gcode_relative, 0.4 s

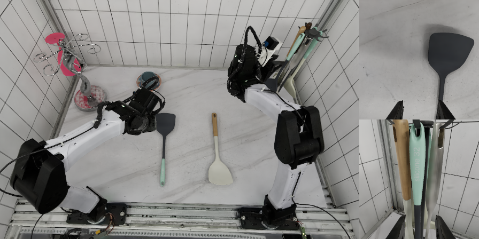R 485 -323 308, 41 -91 0, -91 -41 0, 30. L 302 155 132, 45 -3 -89, 15 -98 11, 35. Camera -126 30 850, 54 -1 -84, 2 -100 2

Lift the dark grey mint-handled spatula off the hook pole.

T1 G91 G1 X-0.4 Y-0.2 Z0.3 A0.0 B0.0 C0.0 S29.0
T2 G91 G1 X0.0 Y0.0 Z0.0 A0.0 B0.0 C0.0 S36.2
